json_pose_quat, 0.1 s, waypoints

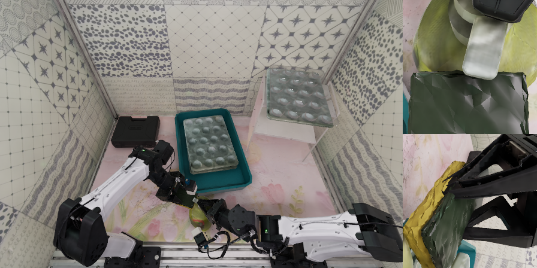R 137 52 191, 57 77 -30, 19 24 95, 3. L 177 126 157, -19 -53 -82, -94 33 1, 51. Camera -119 55 884, 64 0 -77, 0 -100 0
{"right": {"position": [0.137, 0.052, 0.191], "rotation": [0.183, 0.258, 0.764, 0.562], "gripper": 0.003}, "left": {"position": [0.177, 0.126, 0.157], "rotation": [0.245, 0.554, -0.778, 0.169], "gripper": 0.051}}

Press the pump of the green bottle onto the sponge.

{"right": {"position": [0.142, 0.053, 0.162], "rotation": [0.195, 0.260, 0.765, 0.556], "gripper": 0.002}, "left": {"position": [0.173, 0.125, 0.157], "rotation": [0.244, 0.553, -0.779, 0.170], "gripper": 0.047}}
